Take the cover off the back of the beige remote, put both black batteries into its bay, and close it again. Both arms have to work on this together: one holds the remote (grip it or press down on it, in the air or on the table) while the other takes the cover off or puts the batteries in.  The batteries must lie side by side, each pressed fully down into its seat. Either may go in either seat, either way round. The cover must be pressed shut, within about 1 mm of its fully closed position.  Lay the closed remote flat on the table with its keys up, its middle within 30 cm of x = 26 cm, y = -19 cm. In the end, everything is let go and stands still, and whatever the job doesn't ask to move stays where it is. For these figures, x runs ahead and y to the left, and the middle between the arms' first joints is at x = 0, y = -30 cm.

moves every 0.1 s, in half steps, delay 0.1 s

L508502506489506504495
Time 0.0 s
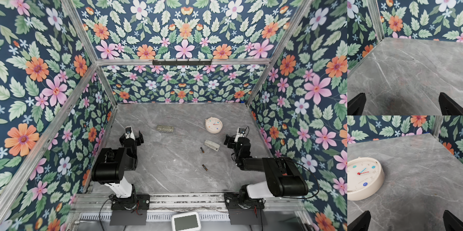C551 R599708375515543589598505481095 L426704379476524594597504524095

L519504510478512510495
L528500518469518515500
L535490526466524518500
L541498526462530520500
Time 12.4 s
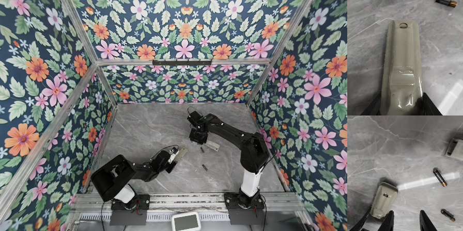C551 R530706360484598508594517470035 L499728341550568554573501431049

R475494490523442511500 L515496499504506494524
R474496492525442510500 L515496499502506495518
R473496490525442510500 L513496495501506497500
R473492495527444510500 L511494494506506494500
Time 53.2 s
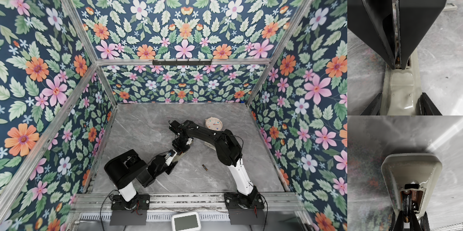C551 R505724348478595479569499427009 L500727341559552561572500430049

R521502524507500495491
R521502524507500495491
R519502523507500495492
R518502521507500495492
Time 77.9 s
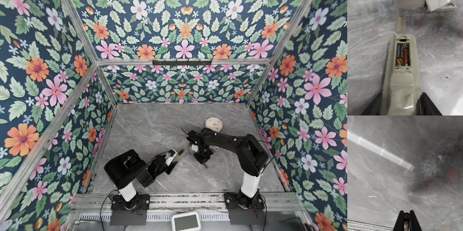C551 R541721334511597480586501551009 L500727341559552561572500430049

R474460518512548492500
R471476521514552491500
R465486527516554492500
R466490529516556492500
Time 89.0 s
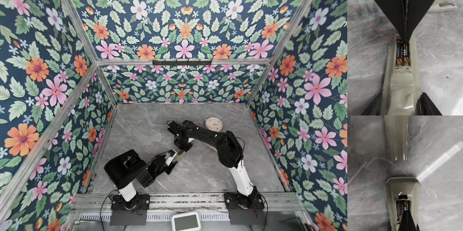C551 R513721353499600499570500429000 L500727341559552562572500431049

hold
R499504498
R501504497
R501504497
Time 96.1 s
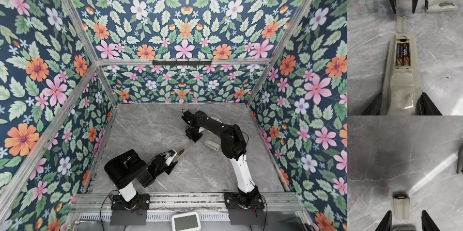C551 R531723372500600498570499429040 L500727341559552562572500431049

R498494501
hold
hold
hold
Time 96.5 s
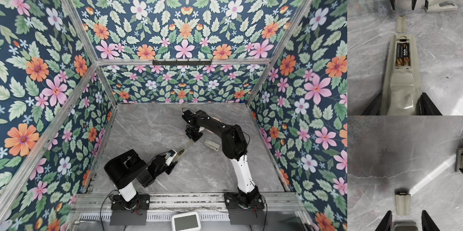C551 R531721373499600500570500429040 L500727341559552562572500431049

R497514503
R496524506
R494530508498504501500
R494536508
R496542506
R497546503
R498552501495502498500
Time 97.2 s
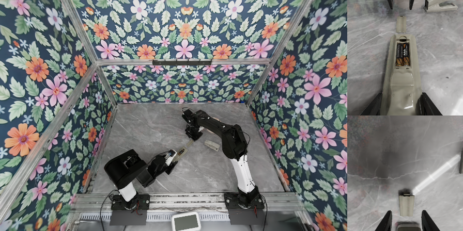C551 R530722374497600502570503428040 L500727341559552562572500431049

R501558497492502496500
R502560495492502496500
R506556492492502494500
R507552489490502495500
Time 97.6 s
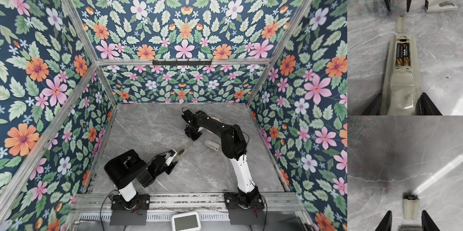C551 R529723376497600503570504429040 L500727341559552562572500431049

R507548489490502495500
R506548487490502495500
R506546487490502495500
R506546487490502495500
R506542487492502494500
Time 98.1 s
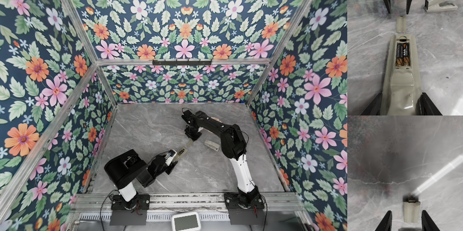C551 R529725375497600502570503428040 L500727341559552562572500431049

R503526490495502498500
R499506498
R498500501
hold
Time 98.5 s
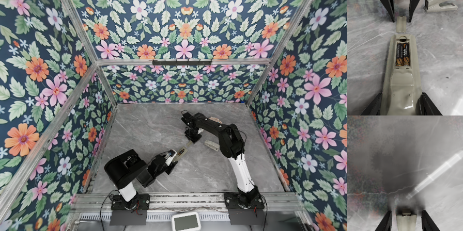C551 R530729374499600499569500428040 L500727341559552562572500431049

R498500501501500502472
R498500501500500500472
R501498496498500501485
R502498495497500499490
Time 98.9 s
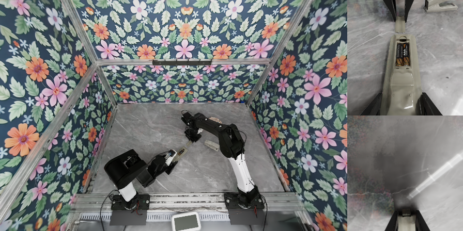C551 R530729375498600500569501428023 L500727341559552562572500431049

R502498495497500499490
R502498495497500499490
R502482495
R502464495
R501436497
R495412504
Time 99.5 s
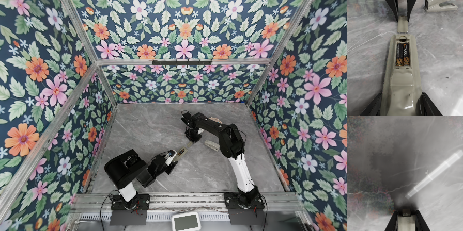C551 R531728373500600497569498428023 L500727341559552562572500431049

R476414487511500502490
R462426465516500498490
R450444443522500496490
R441452440528498496490
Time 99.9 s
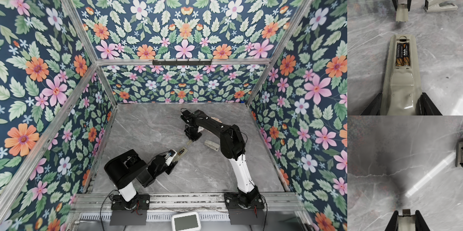C551 R529721370501600498568498427023 L500727341559552562572500431049

R453460464527500499490
R461466486528504501490
R467468497529504503490
R473470495528504501490
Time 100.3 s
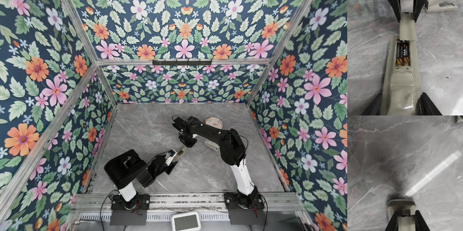C551 R521720360505600504570500429023 L500727341559552562572500431049

R474466499524502502490
R474468505523502505490
R481476511521502505490
R484480510518502504490
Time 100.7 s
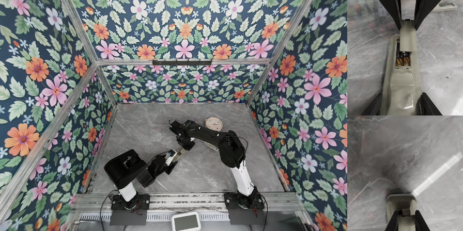C551 R519721358507599508569501428023 L500727341559552562572500431049

R485482512518500504490
R483482512518498504490
R485486512517498505490
R486484514517498505490
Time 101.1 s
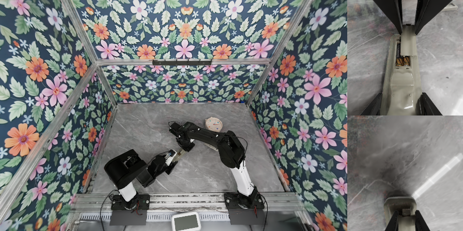C551 R519722357508599510569502427023 L500727341559552562572500431049

R486484514517498505490
R488484513514498504490
R488484513514498504490
R487486511514498504490
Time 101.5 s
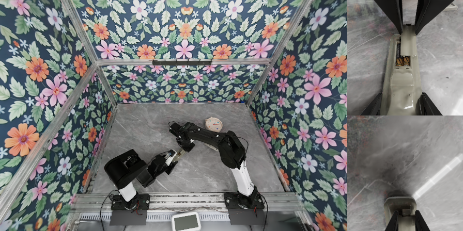C551 R519722357507599511569503428023 L500727341559552562572500431049

R487484511514498504490
R489486512511500502490
R489486512508500504490
R489488512506500506490
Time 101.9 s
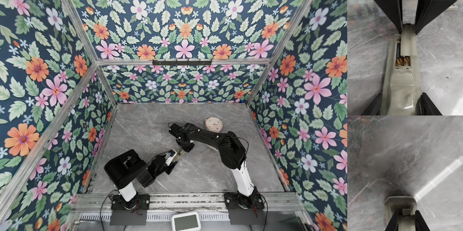C551 R519722357508599514570504428023 L500727341559552562572500431049

R489488510506502506490
R489488510506502504490
R491490510504502505490
R493492509
